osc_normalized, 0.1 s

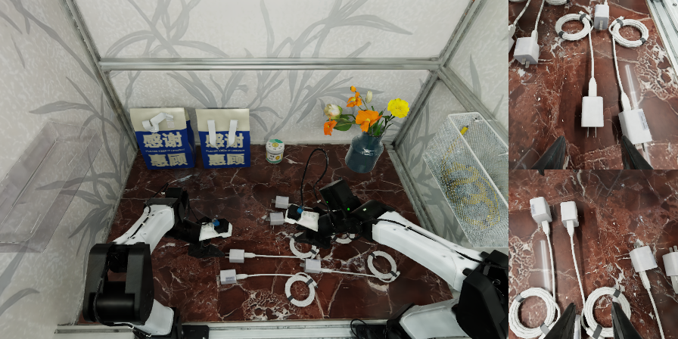R 251 -54 135, 14 62 -77, 98 -20 3, 34. L 232 179 98, -4 -73 -68, -100 4 2, 52. Camera -111 84 875, 63 -1 -77, 0 -100 1

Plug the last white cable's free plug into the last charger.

[0.000, 0.000, -0.003, -0.004, 0.002, 0.005, 0.24, 0.002, 0.001, 0.001, 0.000, 0.000, 0.000, -0.09]
